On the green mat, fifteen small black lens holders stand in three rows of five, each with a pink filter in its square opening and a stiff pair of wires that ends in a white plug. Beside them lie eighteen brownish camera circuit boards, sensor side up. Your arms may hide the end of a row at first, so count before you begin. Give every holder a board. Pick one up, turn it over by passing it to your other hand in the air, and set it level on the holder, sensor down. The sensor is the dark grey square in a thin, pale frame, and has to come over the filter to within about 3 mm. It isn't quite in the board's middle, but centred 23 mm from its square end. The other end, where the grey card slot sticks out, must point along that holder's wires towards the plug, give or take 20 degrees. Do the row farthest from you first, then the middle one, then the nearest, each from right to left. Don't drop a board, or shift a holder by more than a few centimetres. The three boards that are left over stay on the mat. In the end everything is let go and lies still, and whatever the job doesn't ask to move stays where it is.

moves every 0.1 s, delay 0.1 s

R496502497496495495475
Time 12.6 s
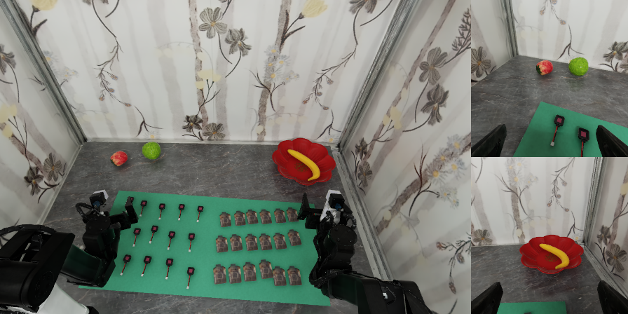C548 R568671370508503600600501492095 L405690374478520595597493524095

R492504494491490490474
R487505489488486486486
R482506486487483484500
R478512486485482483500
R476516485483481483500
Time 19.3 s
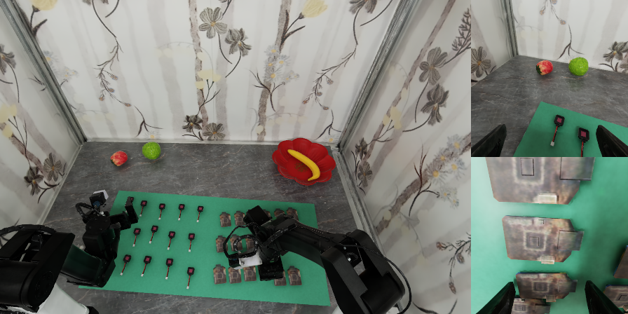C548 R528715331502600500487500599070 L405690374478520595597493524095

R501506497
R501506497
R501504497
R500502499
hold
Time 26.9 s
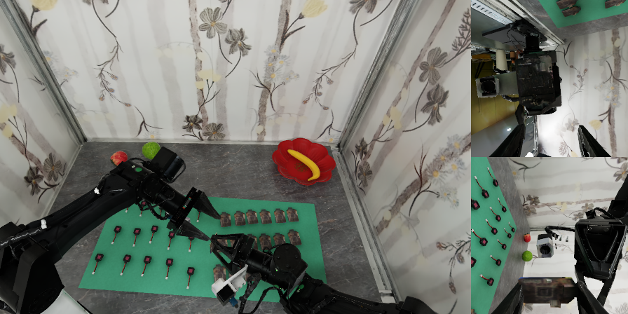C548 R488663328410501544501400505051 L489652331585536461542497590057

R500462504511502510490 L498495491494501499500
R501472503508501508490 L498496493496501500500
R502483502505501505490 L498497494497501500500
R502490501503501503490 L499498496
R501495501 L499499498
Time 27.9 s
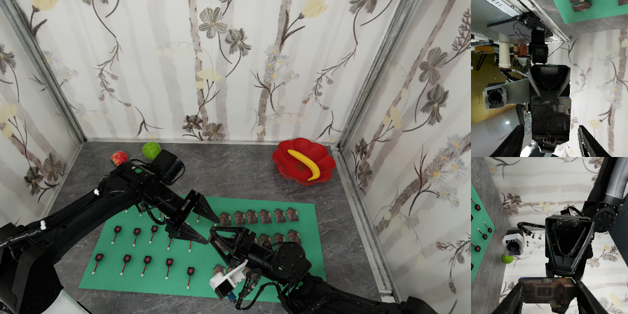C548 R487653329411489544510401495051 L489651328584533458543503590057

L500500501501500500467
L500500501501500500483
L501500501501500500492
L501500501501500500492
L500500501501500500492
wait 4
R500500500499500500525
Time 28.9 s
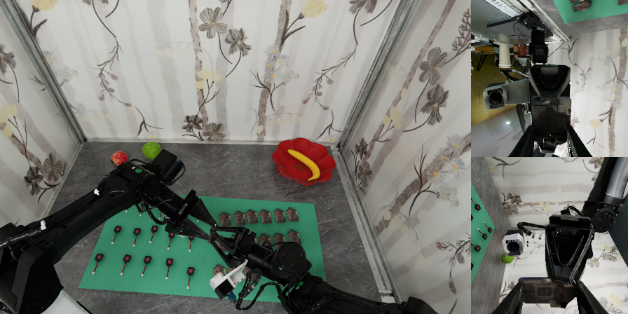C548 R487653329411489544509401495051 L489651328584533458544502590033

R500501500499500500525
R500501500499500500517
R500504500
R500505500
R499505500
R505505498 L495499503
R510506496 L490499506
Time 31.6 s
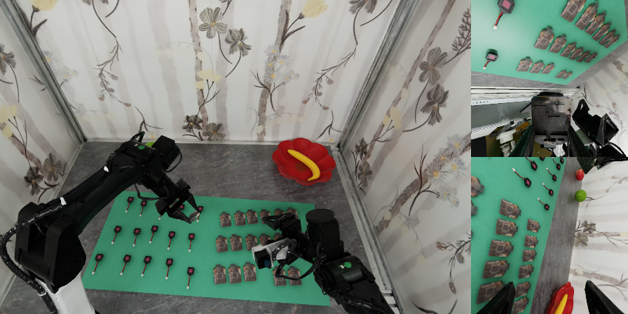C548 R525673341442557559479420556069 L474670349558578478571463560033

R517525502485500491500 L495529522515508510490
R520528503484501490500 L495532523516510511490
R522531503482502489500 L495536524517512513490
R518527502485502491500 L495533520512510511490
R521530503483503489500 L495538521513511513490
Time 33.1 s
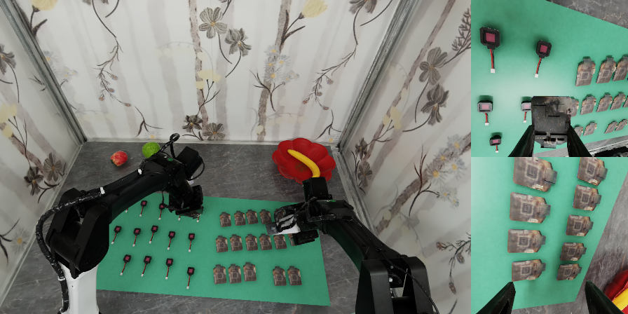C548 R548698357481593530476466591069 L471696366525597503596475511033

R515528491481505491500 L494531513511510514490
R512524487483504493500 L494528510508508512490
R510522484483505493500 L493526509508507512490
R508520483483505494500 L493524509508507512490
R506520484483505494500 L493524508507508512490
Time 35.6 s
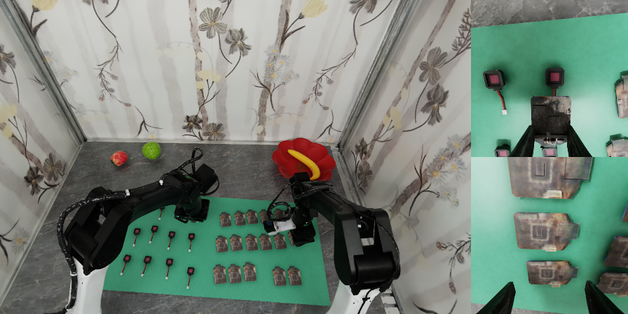C548 R554711356501600499486501599069 L469709371502598519599501486033

hold
hold
hold
R501505502500502500500 L502499509
R501508503 L504500517501500500490
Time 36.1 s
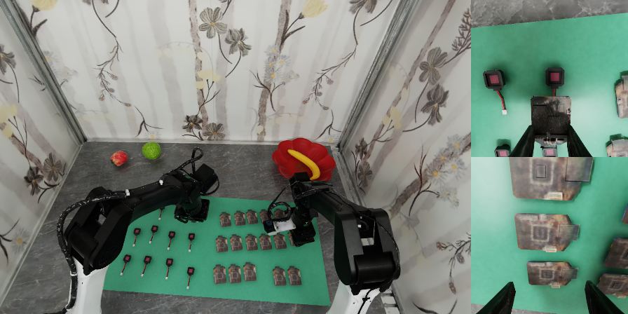C548 R554711356501600499486501599069 L469709371502598519599501486033

R501510503500503500500 L505500520
R501510503501503500500 L505501520501500501490
R500509503501503500500 L502501517
R500509502 L500501516501499502490
R500508501 L497501513
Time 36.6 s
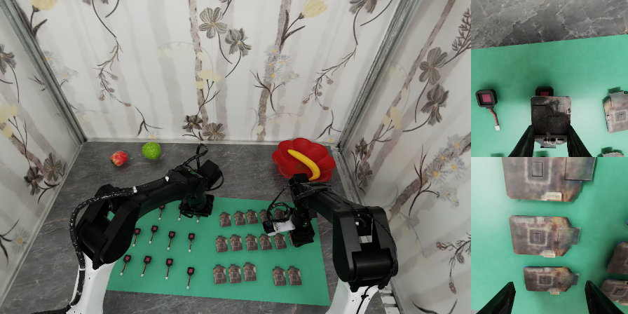C548 R554713357501600499486501599069 L474709377503598521599501485033

R501508500 L495503509
R500508500 L495506507
R500508500 L495505507
R500508501 L495506507
R501507500 L495507507
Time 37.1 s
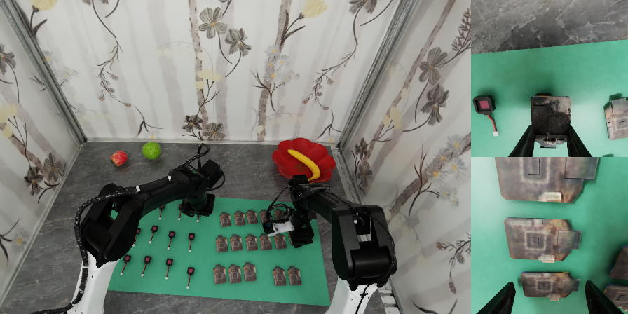C548 R554715357501600499486501599069 L473711377501598520599502485033

R501506500 L496507507
R500505500 L495507507
R500505500 L495507506
R500504500 L495507505
R501504500 L494506505
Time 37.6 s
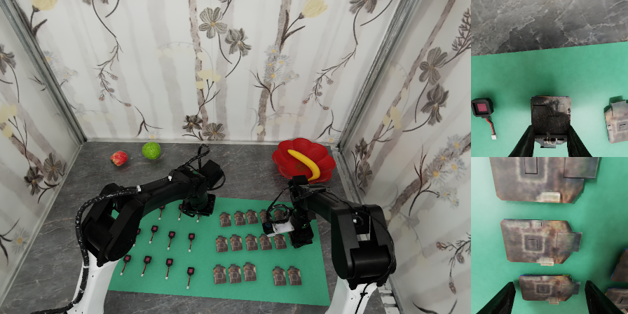C548 R554716357501600499487501599069 L474711378502598521599501485033

R500502500 L494506504
L494506504
L494506504
L496504502
L499501501
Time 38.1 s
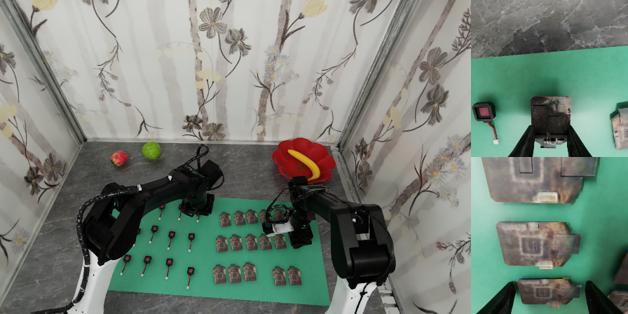C548 R554716357501600499488501599069 L472713379501598521599502486033

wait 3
L500499501
L499499502
L499499502
L499499502
L500499502
hold
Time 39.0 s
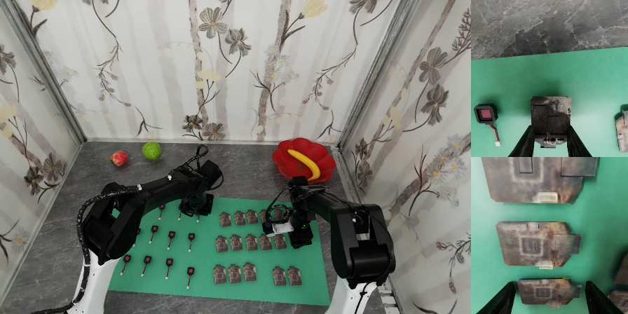C548 R554716357501600499488501599069 L472713379500598521599503486033

hold
L500498501
L501498501
L501497501
L501498501
L501498501
L501498501
L501498501
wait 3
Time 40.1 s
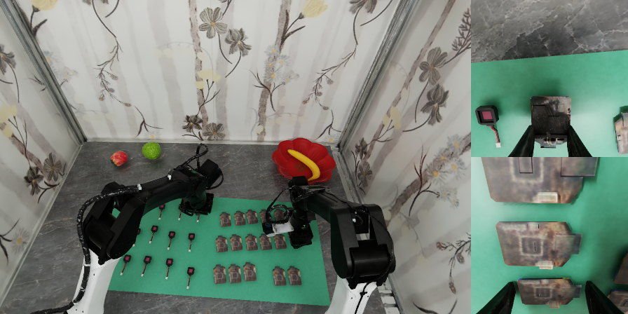C548 R554716357501600499488501599069 L472713380501598522599502486033

hold
R500500500500500500473 L499500499500500500521
R501500500500500500473 L500500499500500500521
R501500500500500500486 L500501499500500500515
R500500500500500500492 L500500499
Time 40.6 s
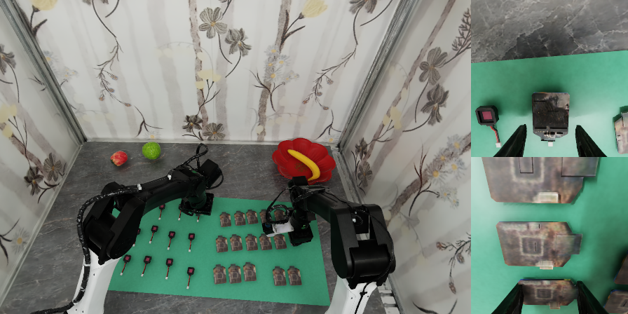C548 R554716357501600499488501599051 L472713380501598522599502486052

R500500500500500500492 L500500499
R500500500500500500492
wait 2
R500493500 L500493499
R500486500 L500486499
R500474500 L499475499
R500463503 L500464500
R497459505505506505490 L501462500504503493500
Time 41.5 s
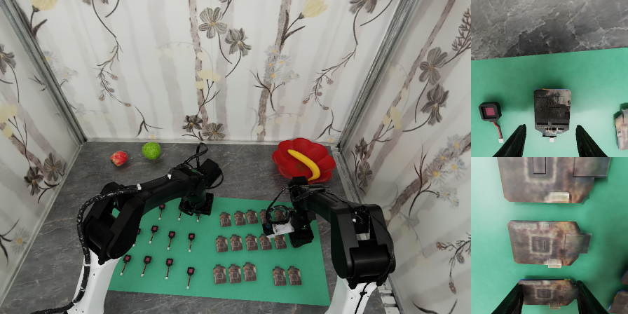C548 R554714356501600496488505599051 L472710380500598520599503486052

R494459504507513510490 L501463498506506487500
R488460499507519514490 L500464492508509483530
R482461496506523517490 L503464492510511480530
R474461492504524519490 L507464490513513478516
R469462489502524521490 L510463489514514477500
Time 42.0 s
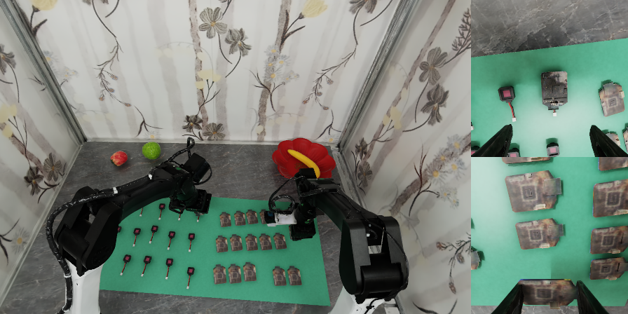C548 R550702356488599504507497600051 L468701375516596525597489479082

R465463488501523523490 L511462488516514477500
R463464488500523524490 L512461489517514477500
R460464487498522525490 L512461487518515478500
R458463488497520526490 L511462487518516479500
R457463488496519526490 L511461486519516479500
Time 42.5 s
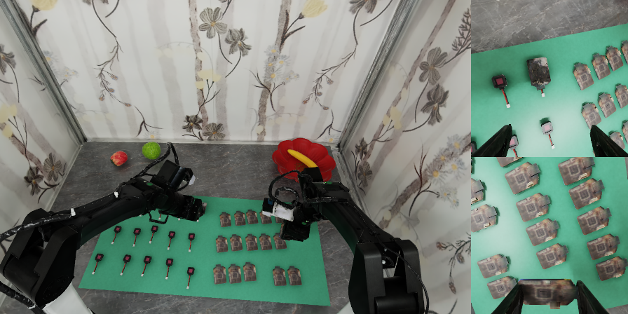C548 R539691351466594510534502594051 L467692366540586533589472464082

R457463488495519527490 L511461485520516480500
R457463488494518528490 L511461484521517480500
R457462490494517529490 L511460483521517481500
R456461493493515529490 L511460483522517481500
R455460494493514530490 L510460481523517482500
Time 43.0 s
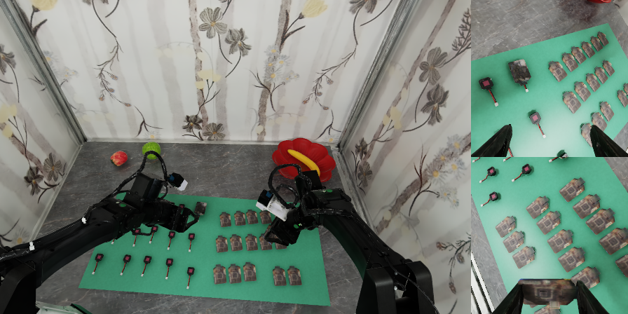C548 R526683345444582510550524583051 L466683358560570538576464446082

R454459494492512530490 L510460480524518482500
R455458493492511530490 L510460479524518483500
R455456493491510530490 L510460478525518484500
R455455493490509531490 L510460477525518484500
R455454493489507530490 L509460475526518485500
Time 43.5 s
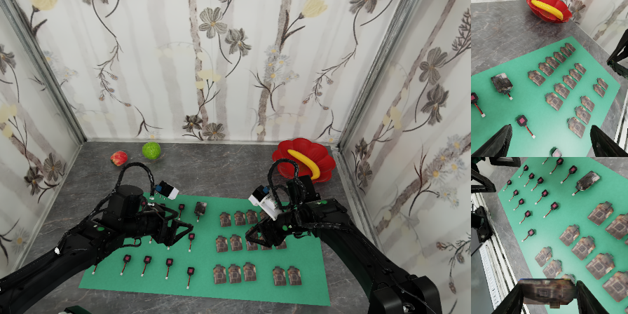C548 R511675340424565508551551569051 L466675348577551540560465428082

R456453494489505530490 L508460475526517486500
R456451494488503530490 L508460474526517487500
R457450493488502530490 L508460473527517487500
R457449492487500529490 L509462472527517488500
R457447491487498529490 L509463470527517488500
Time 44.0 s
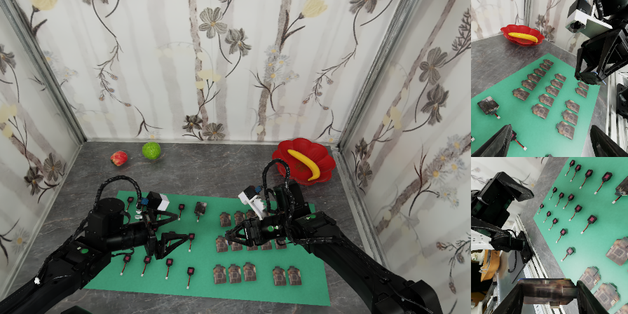C548 R496669335410544501539578548051 L467666339588530536544477413082

R459446492487497528490 L511464472528517489500
R464449494488496527490 L512467474527516490500
R474457497492496522490 L510472480522513492500
R478462498492494519490 L511475483522512492500
R481463497492493518490 L512477484523512493500
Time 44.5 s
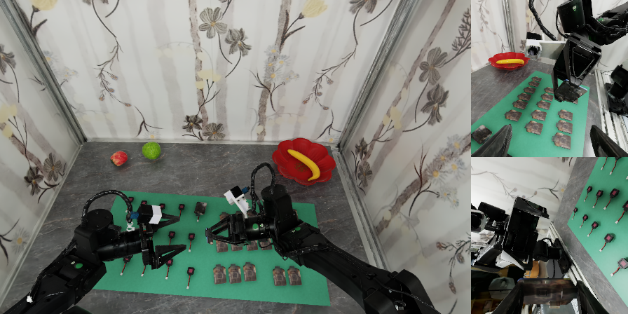C548 R484661333403522494519594528051 L469660333594515530531493405082

R483466495494493516490 L512480486521512493500
R486469494494492516490 L511482489521511494500
R488470494494492516490 L511484492521511493500
R492472495499494514490 L509485491518509494500
R494474494503495511490 L508486492515507495500
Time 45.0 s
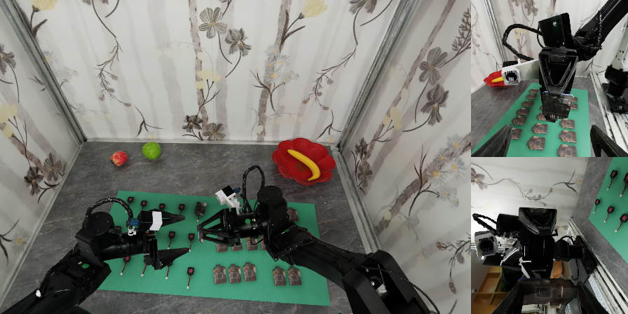C548 R479659333401508485507599509051 L472658332597507523523505403082

R494472494508497510490 L508484491513506496500
R493475495509498508490 L508486492510505496500
R493478496509498507490 L508489494508504497500
R493480498509499507490 L508489496508503497500
R493480500509500507490 L508489497507502497500
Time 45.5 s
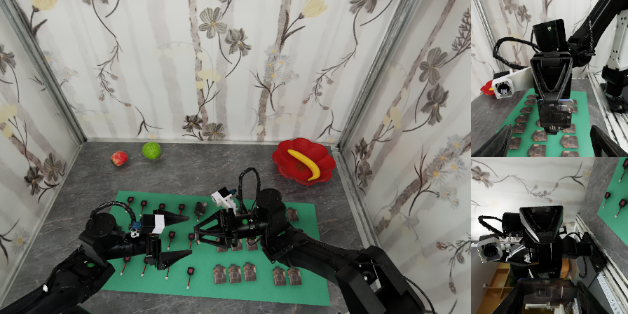C548 R477657331402505482504600508051 L474657330598505519519510402082

R493479501509500507490 L506488498507502497473
R493479502509501507490 L505487498507501497473
R494478502510501507490 L504486498508501497485
R495477503510501507490 L504486498508501497500
R496477503510501507490 L503486498507502497500
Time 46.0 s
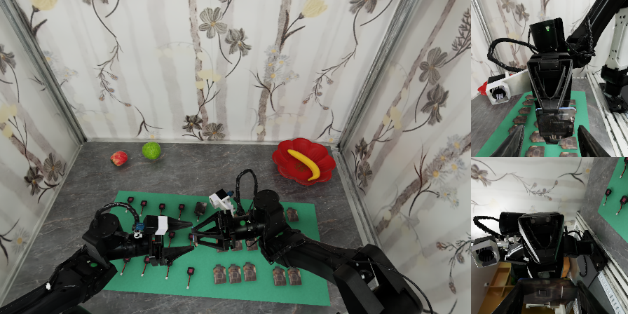C548 R476658330402506481504600507051 L476658330598505519519510402056

R496477503510501507490 L502485498507502497500
R496477503510501507490 L503485498507502497500
R497478503510500507490 L503485498507502497500
R498481502508500506490 L502486498507502497500
R499488501506500504490 L502488499505501497500
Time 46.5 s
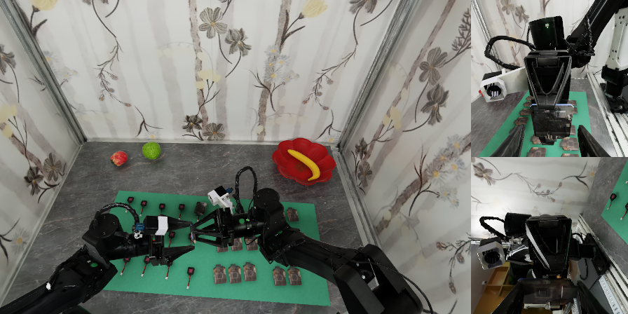C548 R475654331402503482500599513051 L476656330598503519518513403056

R500494500503500502490 L501492499504501498500
R500497500 L501496499
hold
hold
hold
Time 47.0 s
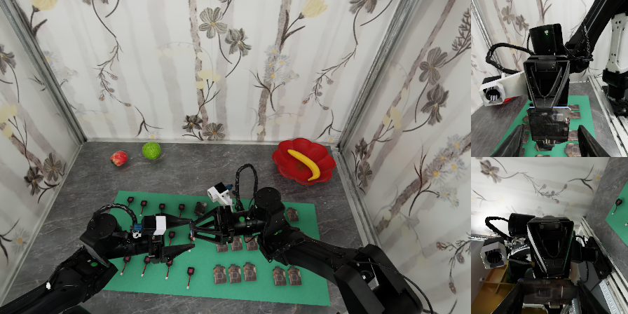C548 R475652331402501482499599515051 L476654330598501519518516403056

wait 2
L500501500499500500468
L500501500499500500468
L500501500499500500483
L500502499499501500492
L500502499499501500492
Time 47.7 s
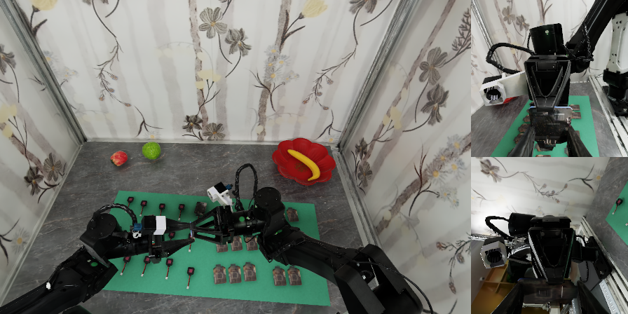C548 R475652331402501482499599515051 L476654330598500519519516403033

L500502499499501500492
hold
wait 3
R500500500500500500525
R500500500500500500525
R500500499500500500516
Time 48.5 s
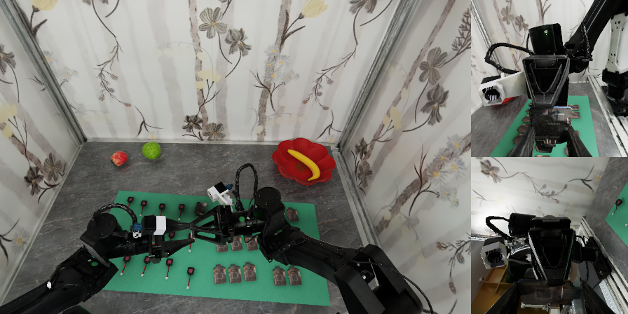C548 R475652331402501482499599516074 L476654330599501517517516403033

hold
L499500502
L499500502
R506501500 L494501501
R512501501 L489501499
R515502502504501498500 L486502498495497502490
R517505503508503495500 L486504499490495503490
